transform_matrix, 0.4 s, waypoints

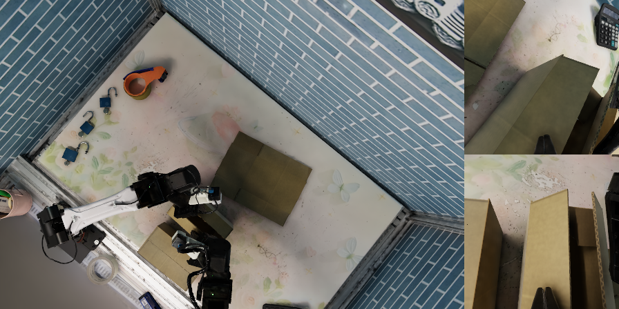R 253 -32 168, 12 68 -72, 98 2 18, 0. L 324 -7 171, -1 -69 -72, -72 -50 49, 0. Camera 445 -27 1355, 6 5 -100, 62 -79 0
right matrix: -0.139 0.983 0.123 0.253 0.730 0.018 0.683 -0.032 0.669 0.185 -0.720 0.168; gripper: 0.000
left matrix: 0.698 -0.716 -0.011 0.324 -0.520 -0.497 -0.695 -0.007 0.492 0.490 -0.719 0.171; gripper: 0.000

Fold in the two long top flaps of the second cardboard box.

right matrix: -0.143 0.981 0.128 0.263 0.727 0.017 0.687 -0.039 0.672 0.191 -0.716 0.151
left matrix: 0.688 -0.726 0.001 0.322 -0.519 -0.492 -0.699 -0.001 0.508 0.481 -0.715 0.159
